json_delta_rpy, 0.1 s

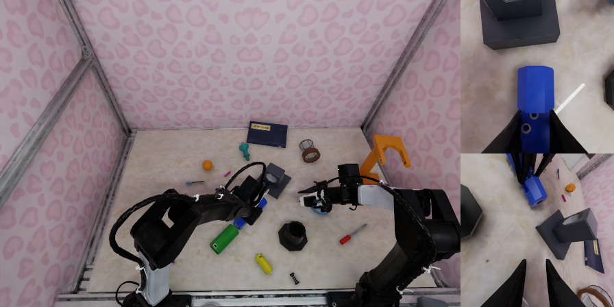R 345 -187 52, 31 73 -61, 81 14 57, 30. L 306 3 26, 34 -34 -88, -70 -71 0, 34. Camera -108 85 871, 63 -1 -78, -1 -100 0

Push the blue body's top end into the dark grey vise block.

{"left": {"grip": 0.00}}
